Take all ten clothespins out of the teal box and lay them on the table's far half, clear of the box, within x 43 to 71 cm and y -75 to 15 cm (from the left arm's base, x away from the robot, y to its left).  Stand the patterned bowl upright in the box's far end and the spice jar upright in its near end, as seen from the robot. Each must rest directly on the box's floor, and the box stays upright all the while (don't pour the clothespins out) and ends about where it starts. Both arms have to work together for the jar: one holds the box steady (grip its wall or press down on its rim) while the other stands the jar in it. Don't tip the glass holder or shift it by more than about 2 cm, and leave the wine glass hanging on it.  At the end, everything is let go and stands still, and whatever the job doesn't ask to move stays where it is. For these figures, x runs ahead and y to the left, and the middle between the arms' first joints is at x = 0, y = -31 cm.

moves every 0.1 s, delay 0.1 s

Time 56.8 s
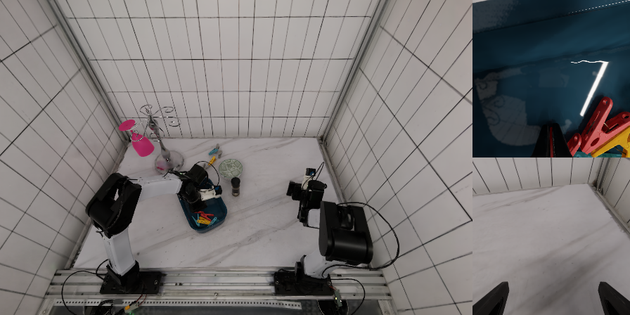C549 R574699387507545589599506489093 L464716366524597508533500405003

L502431508505500497498
L498437500502500499498
L493454490497500502498
L490474483494500504498
L490483484494500504498
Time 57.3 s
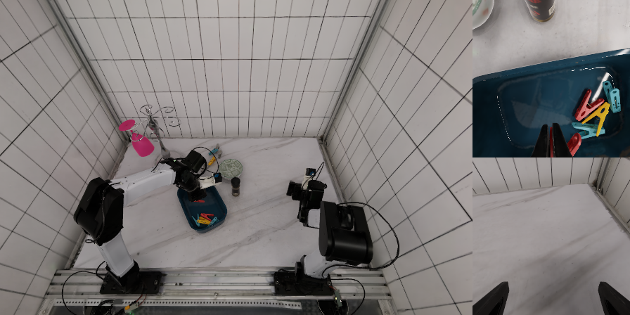C549 R574699387507545589599506489093 L465697368526596511532502405003

L493486490497500502498
L496486495
L499487498
L500487500
L501487501
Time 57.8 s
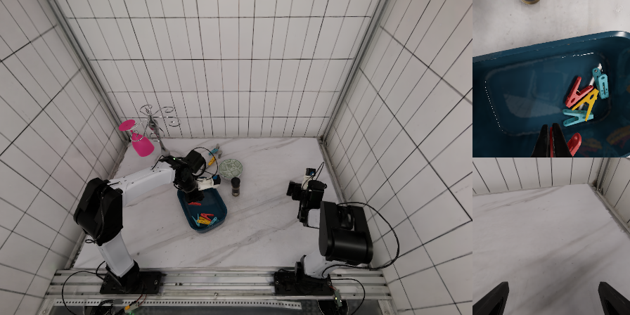C549 R574699387507545589599506489093 L463697365523597506532498405003

L501486502
L501487502
L501491502
L500497500
hold
